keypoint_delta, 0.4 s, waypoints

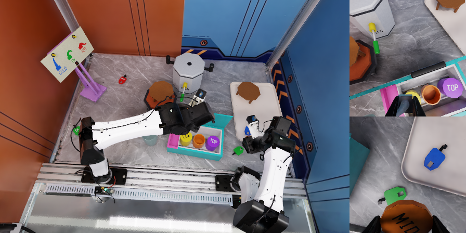R 355 792 288, -1 92 38, 96 -9 25, 57. L 83 671 360, 27 74 61, 88 7 -48, 17. Camera 913, 2 89 46, 100 -2 0

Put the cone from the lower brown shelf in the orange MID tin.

R498509498493497495483504496 L520523482480528467500519477
